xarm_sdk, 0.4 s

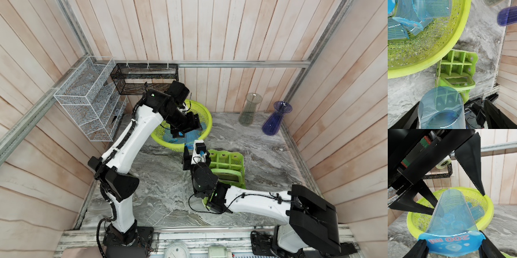R 297 52 266, 97 23 0, 23 -96 -14, 56. L 354 57 288, 20 -46 -86, 10 -87 49, 75. Camera -51 28 799, 63 4 -77, 6 -100 0
right.set_servo_cartesian([296.8, 51.6, 265.6, -88.8, -82.0, -78.0])
right.set_gripper_position(511)
left.set_servo_cartesian([353.7, 57.1, 287.5, 150.6, -7.2, 10.3])
left.set_gripper_position(678)

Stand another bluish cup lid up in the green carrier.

right.set_servo_cartesian([288.2, 45.6, 260.4, -165.3, -86.7, 1.6])
right.set_gripper_position(140)
left.set_servo_cartesian([398.8, 91.9, 300.8, 152.7, -13.8, 7.3])
left.set_gripper_position(686)
